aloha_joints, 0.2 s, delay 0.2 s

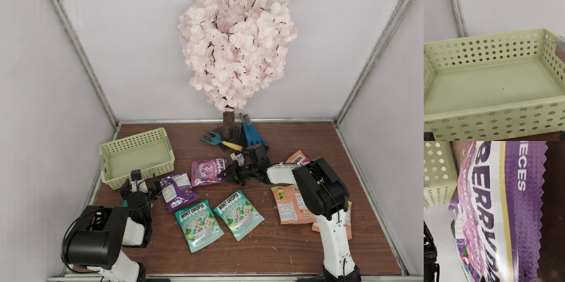R joints 26 128 74 10 -49 56, 406 33 34, 10 89 -45, -10 -45 -89, 13. L joints -3 91 10 71 -18 1, 357 343 102, 95 27 -18, 26 -96 -7, 92. Camera -112 52 882, 64 2 -76, 0 -100 -2
[-0.057, 1.593, 0.179, 1.234, -0.315, 0.021, 1.00, 0.448, 2.234, 1.298, 0.171, -0.853, 0.984, 0.15]

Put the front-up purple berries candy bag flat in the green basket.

[-0.057, 1.593, 0.179, 1.234, -0.315, 0.021, 1.00, 0.444, 2.069, 1.349, 0.013, -0.840, 1.007, 0.00]
